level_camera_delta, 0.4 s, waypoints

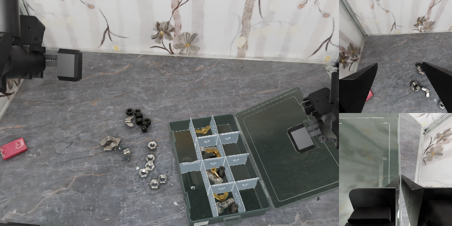R 392 564 431, 30 76 57, 87 -46 15, 1. L -265 411 495, 5 64 77, 100 3 -9, 83. Camera 701, 0 76 64, 100 0 0

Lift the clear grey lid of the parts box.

R488480498502500487499 L500500500500500500501
